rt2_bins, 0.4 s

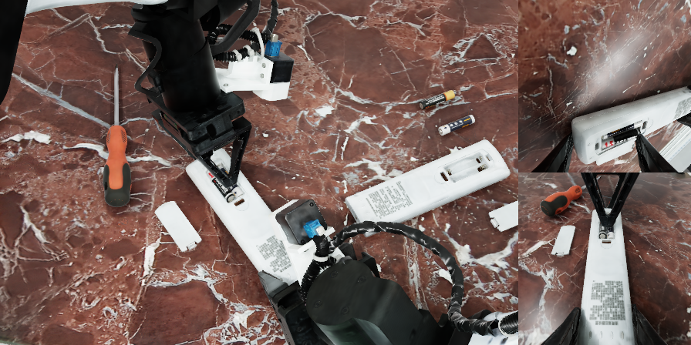R 168 20 19, 58 60 -55, 71 -70 -2, 49. L 270 122 30, -30 -26 -92, -63 -67 40, 60. Camera -107 -4 700, 49 10 -87, 19 -98 0

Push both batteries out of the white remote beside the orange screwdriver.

0 128 128 128 128 128 128 235 130 129 128 128 128 129 99
